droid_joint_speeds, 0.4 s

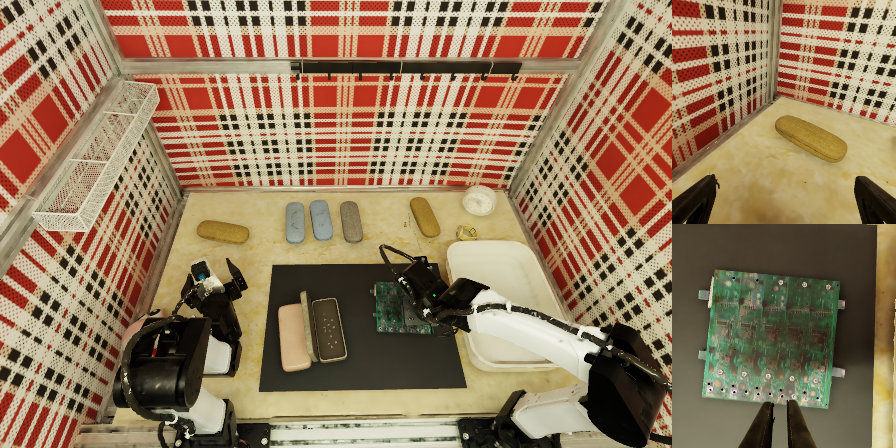R joints 42 80 53 -42 18 36, 259 -138 100, 46 -1 -89, 4 -100 3, 8. L joints -1 89 10 76 -26 -5, 349 369 137, 91 40 -7, 41 -91 8, 92. Camera -128 80 895, 64 -3 -77, -2 -100 1

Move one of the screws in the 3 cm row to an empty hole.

[-0.02, 0.09, -0.01, 0.04, -0.11, -0.03, 0.92, 0.00, 0.00, 0.00, 0.00, 0.00, 0.00, 0.00]
